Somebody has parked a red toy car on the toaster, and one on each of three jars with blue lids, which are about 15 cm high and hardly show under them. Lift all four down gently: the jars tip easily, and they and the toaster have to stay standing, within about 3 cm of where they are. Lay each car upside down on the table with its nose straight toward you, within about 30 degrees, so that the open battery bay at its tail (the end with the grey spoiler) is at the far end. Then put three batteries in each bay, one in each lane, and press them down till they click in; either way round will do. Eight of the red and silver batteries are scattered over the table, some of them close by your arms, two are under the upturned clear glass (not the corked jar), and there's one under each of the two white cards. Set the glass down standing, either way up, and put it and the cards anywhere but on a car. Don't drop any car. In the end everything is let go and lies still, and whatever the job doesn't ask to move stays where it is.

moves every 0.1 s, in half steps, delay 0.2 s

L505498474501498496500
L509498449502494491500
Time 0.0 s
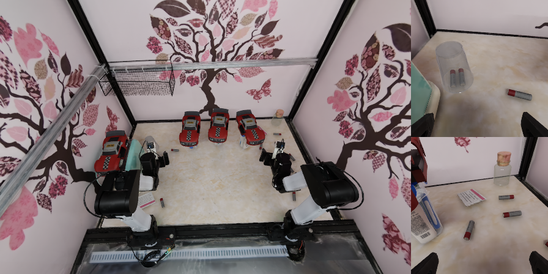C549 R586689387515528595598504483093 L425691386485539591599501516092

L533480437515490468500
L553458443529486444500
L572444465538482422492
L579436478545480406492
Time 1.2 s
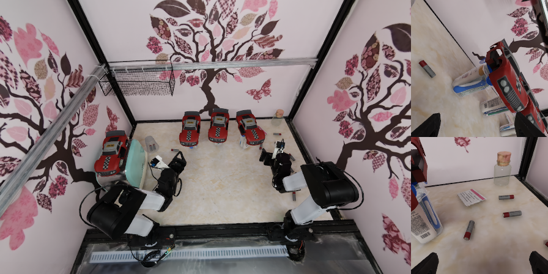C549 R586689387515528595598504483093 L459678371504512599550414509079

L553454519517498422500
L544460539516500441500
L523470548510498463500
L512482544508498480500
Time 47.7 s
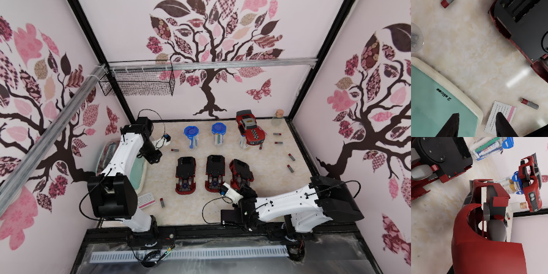C549 R539684334507539592538414534036 L432672363499599517573512433040

R556470567511482457490
R549476563512486462490
R537500547509490469490
R528518535507494478490
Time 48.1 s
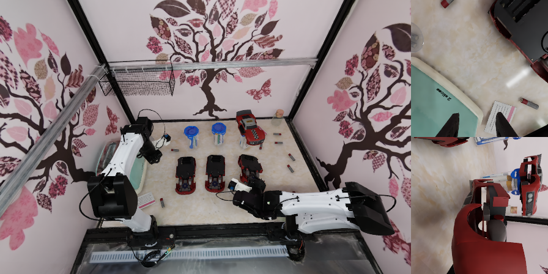C549 R551683344508539592518409538036 L432672363499599517573512433040

R514532517506496482490
R508538508506500488490
R507530505504502491490
R511520504505504493490
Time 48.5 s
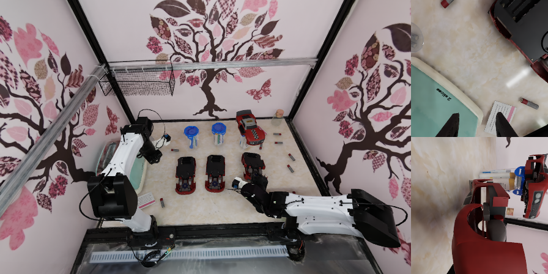C549 R556688349508538592508408537036 L432672363499599517573512433040

R511506504505504495490
R515508501505504493490
R516508498502504491490
R516506498502504491490
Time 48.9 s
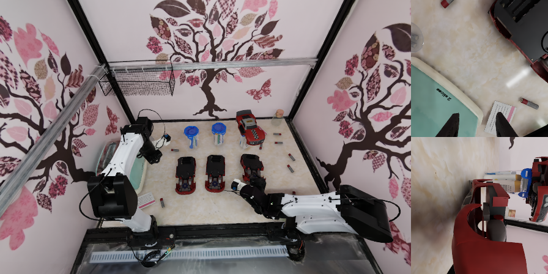C549 R555691349508537593507407537036 L432672363499599517573512433040

R518506496500504490514
R518506496500504490509
R518506496500504490508
R518506496500504490500
